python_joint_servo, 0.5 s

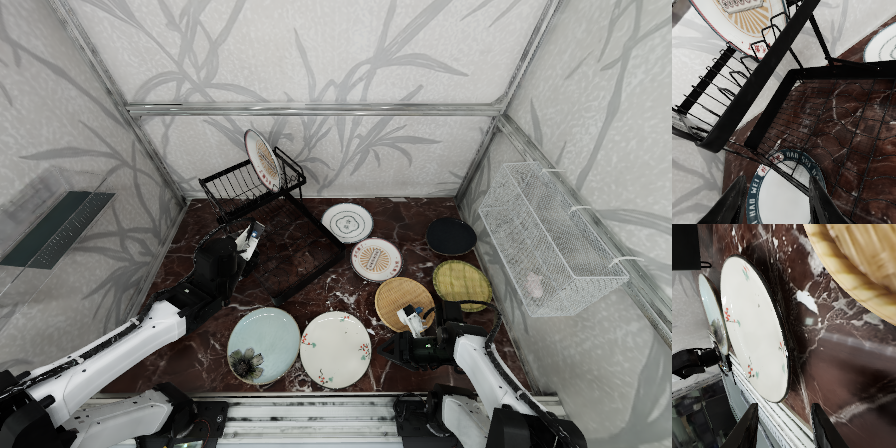R joints -9 62 20 -49 -52 0, 134 -190 53, 11 78 -62, -10 -61 -79, 38. L joints -29 71 44 3 -27 26, 373 184 219, 93 1 -36, -21 -79 -57, 44. Camera -49 -60 795, 64 0 -77, 0 -100 0
right.servo_j([-0.156, 1.086, 0.346, -0.850, -0.905, -0.002])
right.gripper.move(0.038)
left.servo_j([-0.499, 1.240, 0.768, 0.055, -0.473, 0.454])
left.gripper.move(0.044)

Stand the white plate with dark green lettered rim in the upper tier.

right.gripper.move(0.037)
left.servo_j([-0.335, 1.142, 0.521, 0.109, -0.272, 0.895])
left.gripper.move(0.045)
